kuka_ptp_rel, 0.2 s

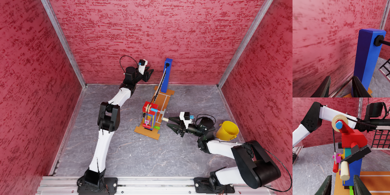R joints 18 81 21 61 -51 2, 274 -77 198, 35 94 -2, 94 -35 -2, 34. L joints -16 147 128 20 30 -1, 662 28 249, 70 -72 1, -72 -70 0, 35. Camera -127 61 893, 64 -1 -77, 0 -100 1

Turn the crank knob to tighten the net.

R: PTP_REL {A1 0.94, A2 1.15, A3 0.24, A4 1.20, A5 1.10, A6 0.02}
R: GRIP(34.2)
L: PTP_REL {A1 0.00, A2 -0.20, A3 -0.21, A4 -0.42, A5 -0.11, A6 0.05}
L: GRIP(35.5)
